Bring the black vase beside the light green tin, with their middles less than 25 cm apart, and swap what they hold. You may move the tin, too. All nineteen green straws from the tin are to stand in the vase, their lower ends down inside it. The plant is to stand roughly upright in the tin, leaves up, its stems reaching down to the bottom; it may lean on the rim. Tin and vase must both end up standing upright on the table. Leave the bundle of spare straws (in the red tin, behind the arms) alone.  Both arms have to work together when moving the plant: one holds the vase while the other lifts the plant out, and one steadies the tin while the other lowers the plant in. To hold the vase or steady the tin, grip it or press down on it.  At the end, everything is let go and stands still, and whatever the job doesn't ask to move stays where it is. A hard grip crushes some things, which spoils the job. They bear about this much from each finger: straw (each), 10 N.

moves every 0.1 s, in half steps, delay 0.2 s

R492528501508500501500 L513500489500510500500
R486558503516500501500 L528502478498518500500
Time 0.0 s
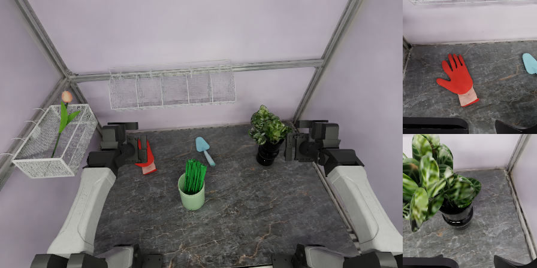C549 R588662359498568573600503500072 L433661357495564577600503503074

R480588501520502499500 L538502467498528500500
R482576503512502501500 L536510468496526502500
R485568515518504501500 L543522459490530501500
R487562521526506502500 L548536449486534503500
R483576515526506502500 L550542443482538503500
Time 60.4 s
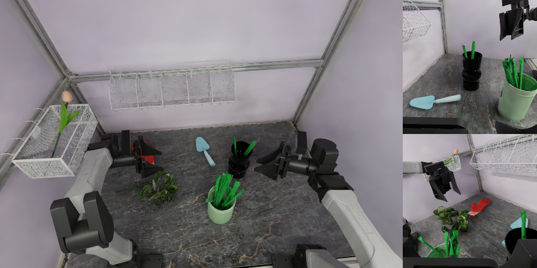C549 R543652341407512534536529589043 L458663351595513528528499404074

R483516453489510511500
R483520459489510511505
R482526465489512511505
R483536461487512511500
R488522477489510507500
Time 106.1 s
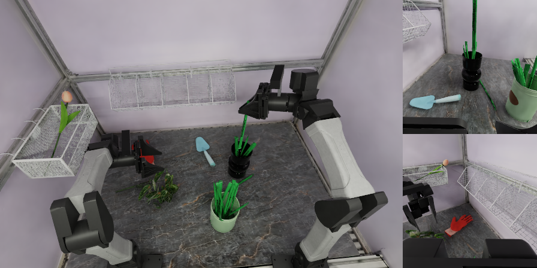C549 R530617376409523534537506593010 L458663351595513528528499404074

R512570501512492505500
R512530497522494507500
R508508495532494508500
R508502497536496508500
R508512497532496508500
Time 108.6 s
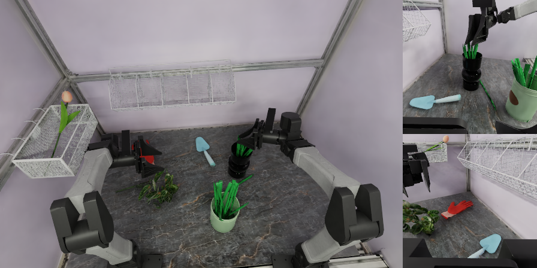C549 R533659377407518531532505595029 L458663351595513528528499404074

R508482497
R517460493
R533432488
R547406483
R560392472
R569396463
R546438465496496498500
R522480471492494497500
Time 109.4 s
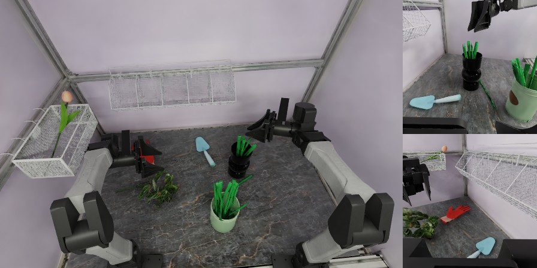C549 R542644376407517533534503594029 L458663351595513528528499404074

R499512478488494499500
R493516485490494499500
R494510494494496498500
R496510496
R496506498
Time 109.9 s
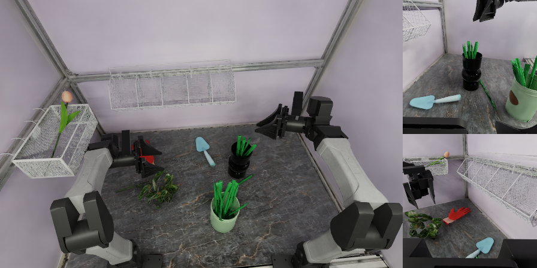C549 R547637373407517533534504594029 L458663351595513528528499404074

R496502502
R496502504
R498504506
R498506506
R500506504
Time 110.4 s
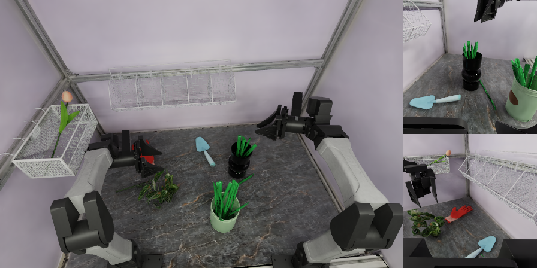C549 R547638372407518531533505594029 L458663351595513528528499404074

hold
hold
hold
R501496508486508501500
R503494516474516502500
R505492522462524501500
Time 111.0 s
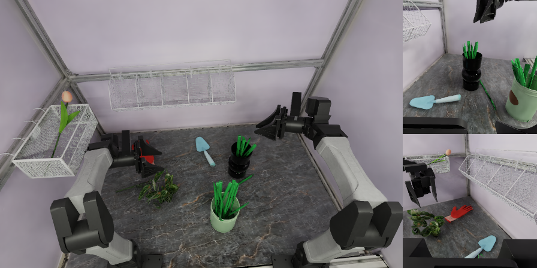C549 R547638372407519531533506594029 L458663351595513528528499404074

R508498525452530501500
R510506523448532500500
R515514519444534500500
R519526511442534500500
R522532507442534498500
